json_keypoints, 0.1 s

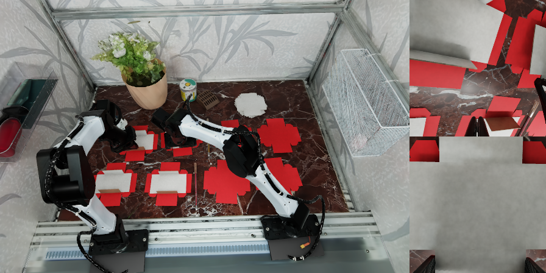R 364 74 49, 27 0 -96, 3 -100 1, 79. L 339 255 100, 13 -34 -93, 26 -89 36, 0. Camera -154 3 903, 54 -3 -84, -8 -100 -2
{"right": {"points": [331.3, 74.2, 164.9, 362.5, 123.6, 48.9, 365.6, 24.2, 50.0]}, "left": {"points": [322.8, 295.5, 211.5, 341.4, 245.8, 103.3, 336.1, 263.7, 96.1]}}

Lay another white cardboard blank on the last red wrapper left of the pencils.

{"right": {"points": [346.5, 75.2, 139.3, 361.9, 118.4, 18.7, 365.7, 23.5, 22.6]}, "left": {"points": [322.7, 295.4, 211.6, 341.1, 245.6, 103.5, 335.9, 263.5, 96.3]}}
